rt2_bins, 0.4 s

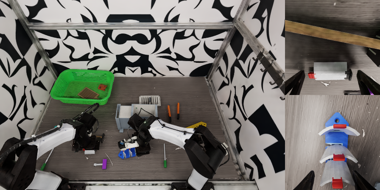R 185 -43 52, -9 25 -96, 97 24 -3, 61. L 202 217 21, 0 -1 -100, 2 -100 1, 88. Camera -108 -57 884, 62 -1 -79, -1 -100 1

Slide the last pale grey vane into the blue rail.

0 129 128 136 127 128 128 80 128 129 128 128 128 128 6
